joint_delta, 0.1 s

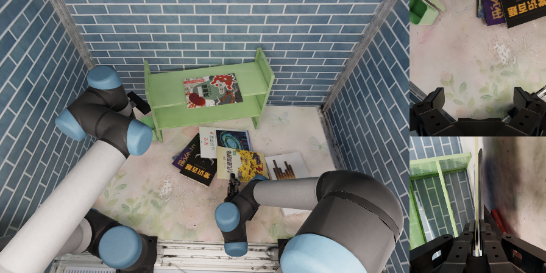R joints -133 -82 143 -40 -224 -64, 286 -61 89, 97 -2 -26, -25 19 -95, 5. L joints -204 -116 116 -89 -90 18, 328 302 304, -3 0 -100, -68 -74 2, 85. Camera -113 29 1000, 55 3 -83, 2 -100 -2

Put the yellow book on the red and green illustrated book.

R498493504500495494496
